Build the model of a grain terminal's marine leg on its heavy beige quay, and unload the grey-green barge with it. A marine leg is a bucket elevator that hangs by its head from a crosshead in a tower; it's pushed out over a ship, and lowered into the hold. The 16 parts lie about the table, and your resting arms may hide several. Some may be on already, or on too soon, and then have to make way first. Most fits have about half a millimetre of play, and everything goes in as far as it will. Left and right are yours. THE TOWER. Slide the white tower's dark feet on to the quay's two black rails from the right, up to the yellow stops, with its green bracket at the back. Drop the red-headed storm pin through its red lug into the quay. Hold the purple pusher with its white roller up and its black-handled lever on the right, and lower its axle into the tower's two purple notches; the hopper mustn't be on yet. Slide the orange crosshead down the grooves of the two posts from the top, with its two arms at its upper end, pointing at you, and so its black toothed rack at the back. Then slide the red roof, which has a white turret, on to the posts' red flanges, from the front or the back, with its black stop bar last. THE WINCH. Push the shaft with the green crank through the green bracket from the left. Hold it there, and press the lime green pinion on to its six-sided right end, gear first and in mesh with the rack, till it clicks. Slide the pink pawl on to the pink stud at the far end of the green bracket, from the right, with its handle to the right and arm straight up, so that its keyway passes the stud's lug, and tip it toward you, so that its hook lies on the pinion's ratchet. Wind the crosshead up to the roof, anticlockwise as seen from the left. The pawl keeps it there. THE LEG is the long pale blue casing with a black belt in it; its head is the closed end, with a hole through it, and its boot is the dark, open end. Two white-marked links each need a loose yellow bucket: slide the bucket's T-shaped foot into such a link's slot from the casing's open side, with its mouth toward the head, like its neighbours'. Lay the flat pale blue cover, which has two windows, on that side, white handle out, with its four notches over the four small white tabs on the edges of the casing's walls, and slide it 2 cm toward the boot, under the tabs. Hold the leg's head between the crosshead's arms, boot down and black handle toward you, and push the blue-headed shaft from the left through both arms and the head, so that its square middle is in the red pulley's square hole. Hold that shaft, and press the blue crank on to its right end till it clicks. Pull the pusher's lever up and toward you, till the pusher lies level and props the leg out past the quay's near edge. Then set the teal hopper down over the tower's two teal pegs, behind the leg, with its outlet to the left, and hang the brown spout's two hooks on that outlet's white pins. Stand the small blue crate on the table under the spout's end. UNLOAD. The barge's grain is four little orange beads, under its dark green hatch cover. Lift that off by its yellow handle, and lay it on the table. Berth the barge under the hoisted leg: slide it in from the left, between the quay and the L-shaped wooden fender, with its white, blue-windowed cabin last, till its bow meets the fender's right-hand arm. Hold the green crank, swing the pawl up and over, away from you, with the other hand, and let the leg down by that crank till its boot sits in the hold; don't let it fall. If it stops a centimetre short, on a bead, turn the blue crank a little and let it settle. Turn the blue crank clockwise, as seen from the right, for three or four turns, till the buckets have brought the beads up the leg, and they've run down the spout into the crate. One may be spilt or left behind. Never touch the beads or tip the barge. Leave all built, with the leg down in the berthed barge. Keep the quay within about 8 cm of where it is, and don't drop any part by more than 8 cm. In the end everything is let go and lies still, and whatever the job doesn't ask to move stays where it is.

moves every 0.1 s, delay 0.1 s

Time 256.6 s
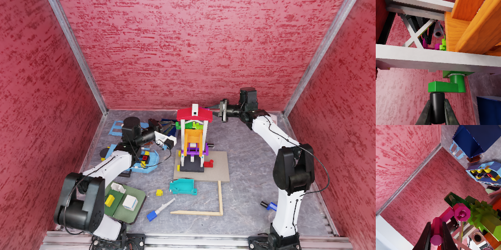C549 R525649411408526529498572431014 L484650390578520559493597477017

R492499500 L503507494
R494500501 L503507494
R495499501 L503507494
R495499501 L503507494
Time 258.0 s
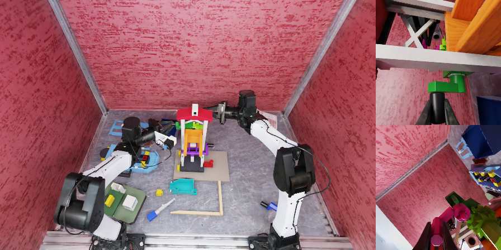C549 R523648409407519531498583445014 L484650390578520559493597477017

R501497490531502497490 L503507493
R500498490531503497490 L503507493
R500499490532503497490 L503507493
R501499490532503498490 L503507494
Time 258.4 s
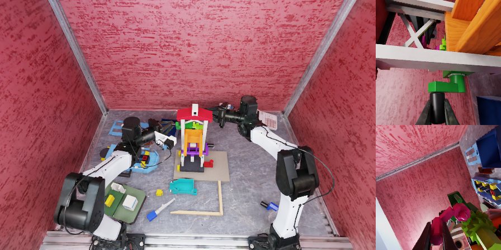C549 R523646407407511535500595469014 L484650390578520559493597477017

R501500490532503498490 L503507493
R501501490532504498490 L503507493
R501501490532504498490 L503507494
R501502491532504498490 L503507493
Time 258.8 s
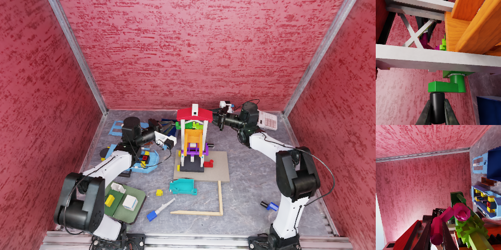C549 R523646404407502537500600497014 L484650390578520559493597477017

R501503491532504498490 L503507493
R501503491532504499490 L503507493
R501503494525503499490 L503507494
R501501496517503500490 L503507493
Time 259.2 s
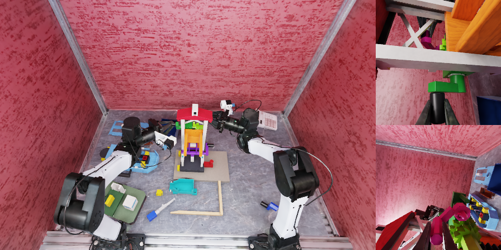C549 R523646401407494537502597523014 L484650390578520559493597477017

R501501498511503500490 L503507493
R501500499508503500490 L503507493
R501500499507504500490 L503507493
R501500499506504500490 L503507493
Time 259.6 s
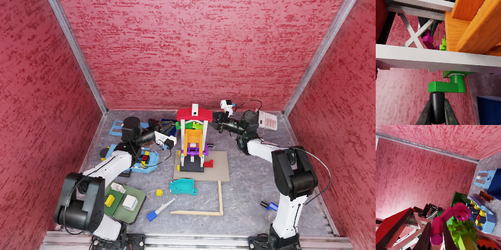C549 R523646400407492536503596529014 L484650390578520559493597477017

R501500500505503500490 L503507493
R501500500503503500490 L503507493
L503508493
R501499501 L503507494
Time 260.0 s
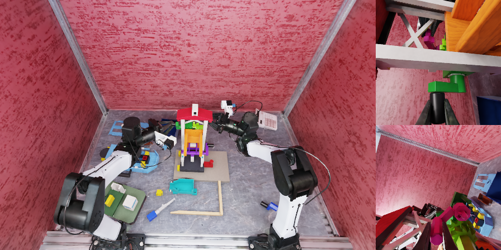C549 R522646399408490537504594534014 L484650390578520559493597477017

R502499502 L503507493
R502499501 L503507493
L503507493
R501499500499500500515 L503507493
R500500499500500500515 L503507493
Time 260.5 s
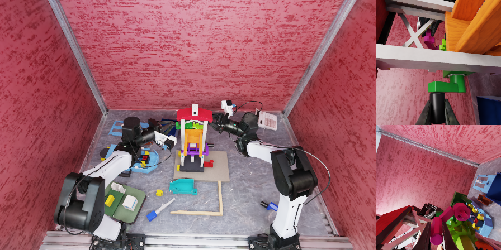C549 R522646399408490537504594535014 L484650390578520559493597477017

R500500499500500500513 L503507493
R504500502 L503507493
R521500503 L503507493
R537500503 L503507493
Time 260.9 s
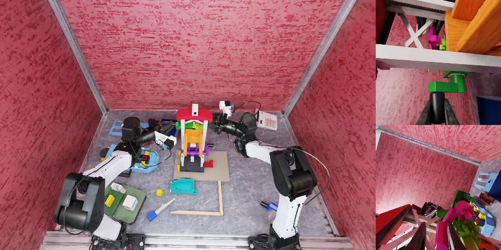C549 R521646398407490536503594535027 L484650390578520559493597477017

R546502497499503494500 L503508494
R549500493499505489500 L503508494
R542501484499505483500 L502502500
R537507479498505478500 L502497505
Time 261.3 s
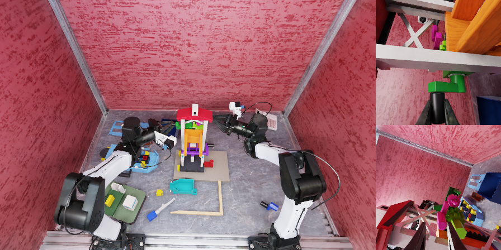C549 R533646396408495540510593536027 L484650390578520559493597477017

R536520479495506474500 L502495513
R538532480491508472500 L503493519
R540537480489509471500 L503496522
R541534480489509470500 L503499522
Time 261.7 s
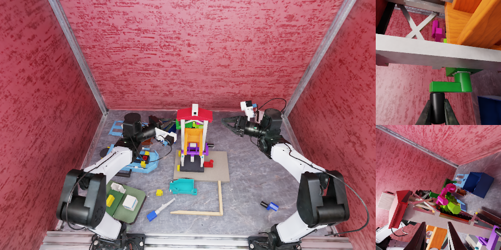C549 R542644389412514545532587537027 L484649394578522559492596475017

R542528479491509470500 L503503521
R543525476492509470500 L503506520
R544525474492510470500 L503509518
R544524473492510470500 L503511516503502499490
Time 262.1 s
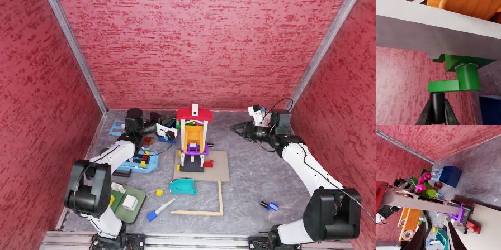C549 R551648383423539551558576530027 L484652400578523558492596472017

R545521474492510470500 L503514513503501499490
R546519474493510470500 L503516511504501499490
R547518474493510470500 L502516507504500499490
R547517473493510470500 L502519504504500499490
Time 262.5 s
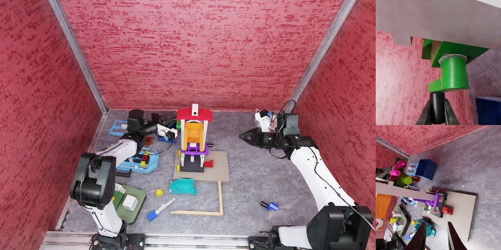C549 R561652375442559556579557522027 L485658403579523556492596472017

R548515473493510470500 L502521500504499499490
R548514473494511470500 L502525496
R549513473494511470500 L501527490
R549513472494511470500 L501528486
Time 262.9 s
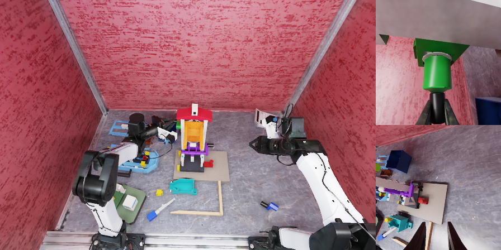C549 R571655368465574558593533514027 L485661403579519558493597477017

R538514478493509478500 L502525487
R535516478492509480500 L502520485
R532518479492508482500 L502515485
R531517479492508482500 L502515483
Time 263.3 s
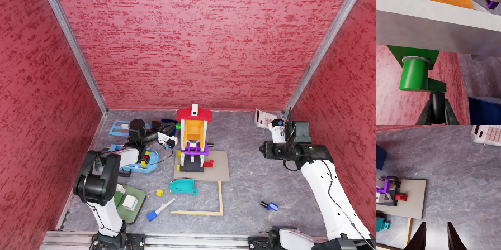C549 R579656363486579559599512507027 L484666400579519559494597477017

R526513482493507486500 L502513484497501501490
R518510487494505491500 L502509484497501501490
R512510490494504495500 L502505483497501501490
R508510492494503497500 L502504484
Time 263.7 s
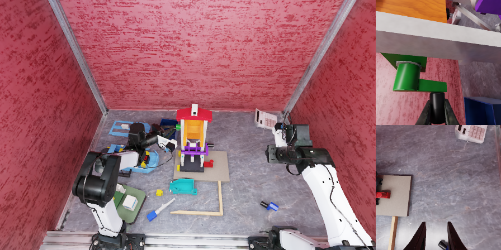C549 R584658360498581559600501503027 L484667398579519558494597477017

R507509492495503498500 L502502485
R506508492495502498500 L502501484
R505508492495502499500 L502501484
R504506494496502499500 L502499483
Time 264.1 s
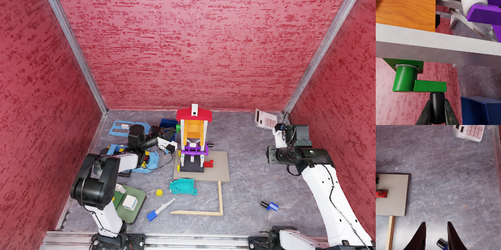C549 R585659360500582557600499502027 L484668395579520559493597476017

R503505496497502499500 L501497484
R502504497 L501497484
R502502499 L501497488
L501497491
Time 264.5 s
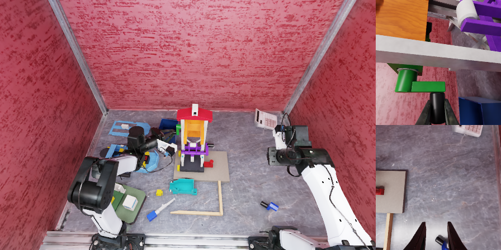C549 R586660358501584555600498501027 L484668392579521558493596475017

L501497492
L501497492
L501497492
L501497494
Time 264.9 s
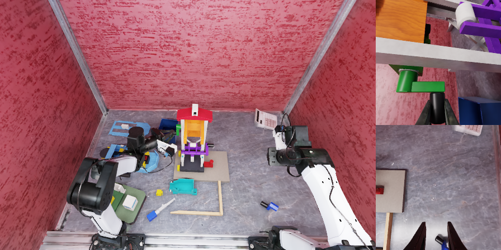C549 R586660358502584555600497501027 L484668391579521558493596474017

L502498496
L502498498
L501499498
L501499498
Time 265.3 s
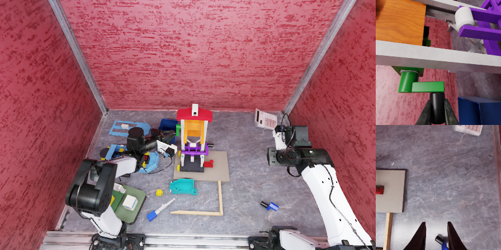C549 R586661358502584555600498501027 L484668391579521558493596474017

L501499498
L502499499
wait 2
L501497498
L501496496
L501496496
